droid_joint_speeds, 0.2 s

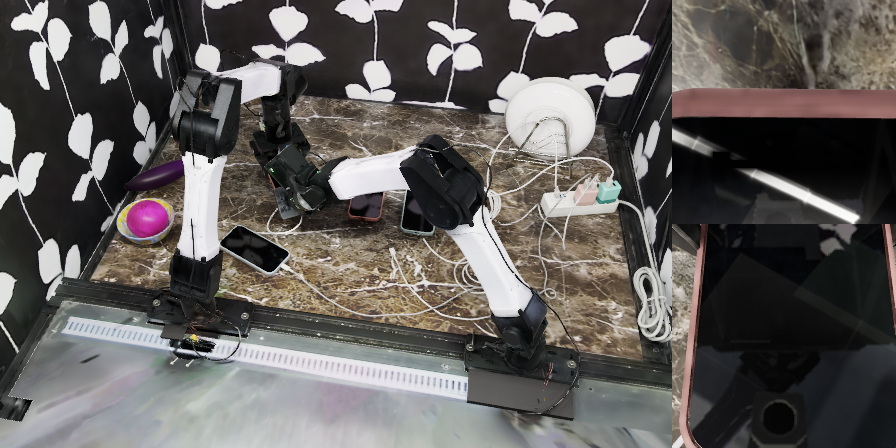R joints 67 127 93 -17 24 26, 284 178 66, 60 36 -72, 52 -85 1, 33. L joints -12 115 92 -66 0 -45, 373 227 76, 0 -1 -100, 54 -84 1, 75. Camera -642 -85 1025, 67 12 -74, 17 -98 -1

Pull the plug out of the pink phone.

[0.00, 0.00, 0.00, 0.00, -0.01, 0.00, 0.67, 0.00, 0.00, 0.00, 0.00, 0.00, 0.00, 0.62]
